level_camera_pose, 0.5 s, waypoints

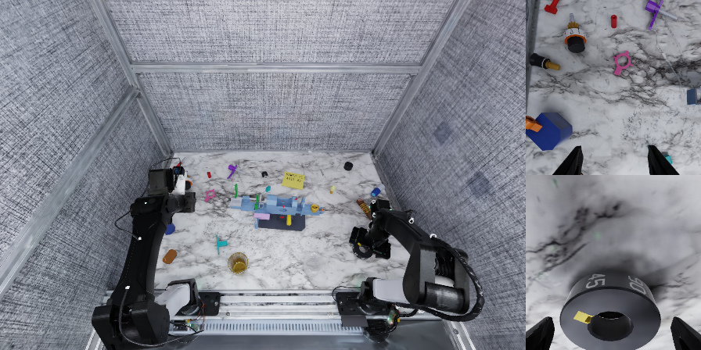R 399 851 317, 0 100 -1, 88 -1 -47, 95. L -274 661 421, 0 80 59, 100 0 0, 54. Camera 878, 0 78 63, 100 0 0
R600713329500600499588499453095 L432665355500580559600500500054

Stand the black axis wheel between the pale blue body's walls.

R600715330501600499588499453095 L432665355500580560600500500054
